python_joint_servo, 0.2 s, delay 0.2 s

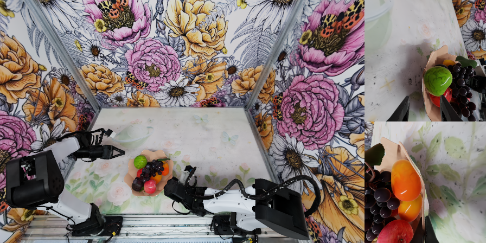R joints 71 81 29 6 24 95, 169 -4 65, 58 48 -66, -29 -63 -72, 3. L joints 18 98 58 -54 58 35, 302 251 111, 22 -82 -53, -37 -57 73, 41. Camera -63 -62 797, 64 -1 -76, -1 -100 0
right.servo_j([1.237, 1.414, 0.512, 0.101, 0.425, 1.656])
right.gripper.move(0.003)
left.servo_j([0.315, 1.705, 1.014, -0.941, 1.011, 0.602])
left.gripper.move(0.041)

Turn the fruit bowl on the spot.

right.servo_j([1.137, 1.403, 0.460, 0.189, 0.288, 1.505])
right.gripper.move(0.000)
left.gripper.move(0.040)
